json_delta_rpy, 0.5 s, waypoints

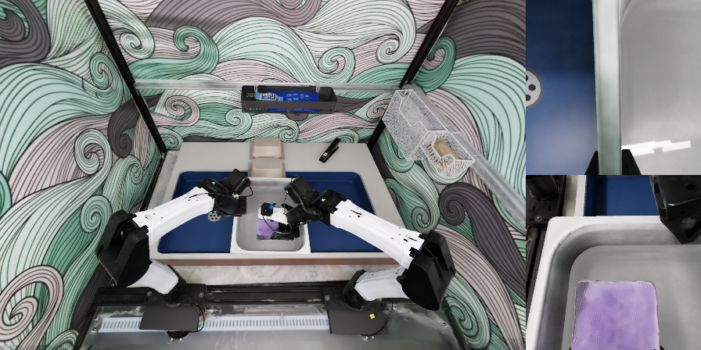R 180 -24 174, -1 61 -79, 100 0 -1, 53. L 271 109 136, 33 -15 -93, 1 -99 16, 13. Camera -142 21 857, 63 -1 -77, 2 -100 2

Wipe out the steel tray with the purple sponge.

{"right": {"position": {"x": -0.5, "y": -14.3, "z": 0.2}, "rotation": {"roll": -1.4, "pitch": 0.4, "yaw": -2.1}, "grip": 0.13}, "left": {"position": {"x": -1.9, "y": 1.5, "z": -1.7}, "rotation": {"roll": 0.8, "pitch": 1.1, "yaw": -0.1}, "grip": 0.00}}
